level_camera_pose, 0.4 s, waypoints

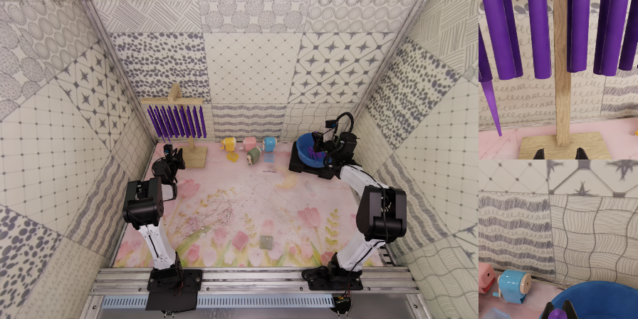R 353 625 664, -30 17 94, 95 2 31, 8. L -299 714 641, 10 -1 99, 99 1 -10, 22. Camera 881, 0 77 63, 100 0 0
R588656416470517594595502531008 L425679410510499599599501490022

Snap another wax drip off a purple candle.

R604664421482526595598501518000 L409684420501502600600500499022
